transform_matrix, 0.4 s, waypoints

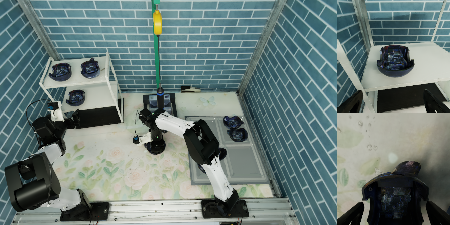R 306 5 46, -2 8 -100, 99 17 -1, 91. L 409 430 213, 98 1 -18, 1 -100 0, 89. Camera -148 -47 896, 62 -2 -78, -2 -100 1
right matrix: -0.165 0.986 -0.022 0.306 0.983 0.166 0.075 0.005 0.078 -0.009 -0.997 0.046; gripper: 0.091
left matrix: 0.178 0.014 0.984 0.409 0.003 -1.000 0.014 0.430 0.984 0.000 -0.178 0.213; gripper: 0.089

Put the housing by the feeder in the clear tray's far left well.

right matrix: -0.156 0.987 -0.025 0.307 0.985 0.158 0.072 0.006 0.075 -0.014 -0.997 0.029; gripper: 0.092
left gripper: 0.090
